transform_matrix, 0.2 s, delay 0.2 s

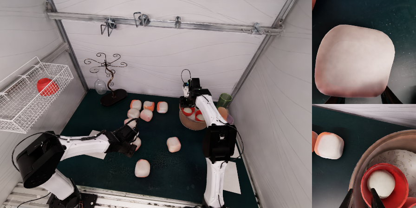R 549 -196 160, 53 17 -83, 24 -97 -4, 24. L 274 101 27, 36 -16 -92, -39 -92 1, 51. Camera -91 -58 804, 69 4 -72, 10 -99 4
right matrix: 0.815 0.243 0.526 0.549 0.181 -0.969 0.166 -0.196 0.550 -0.040 -0.834 0.160; gripper: 0.024
left matrix: 0.845 -0.392 0.364 0.274 -0.357 -0.920 -0.161 0.101 0.398 0.006 -0.918 0.027; gripper: 0.051

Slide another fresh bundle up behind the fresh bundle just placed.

right matrix: 0.803 0.323 0.500 0.560 0.218 -0.941 0.258 -0.238 0.554 -0.099 -0.826 0.163
left matrix: 0.861 -0.265 0.434 0.326 -0.234 -0.964 -0.124 0.073 0.451 0.005 -0.892 0.036; gripper: 0.050
